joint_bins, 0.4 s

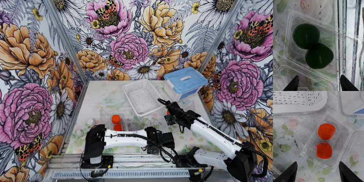R joints 36 67 52 -49 21 9, 252 -201 144, 54 -7 -84, 29 -92 26, 72. L joints -82 101 81 -59 -12 18, 83 -57 113, 23 -15 -96, -96 13 -25, 72. Camera -133 58 886, 64 -1 -77, -1 -100 1

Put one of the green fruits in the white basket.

117 152 143 111 121 179 195 128 128 128 128 128 128 196
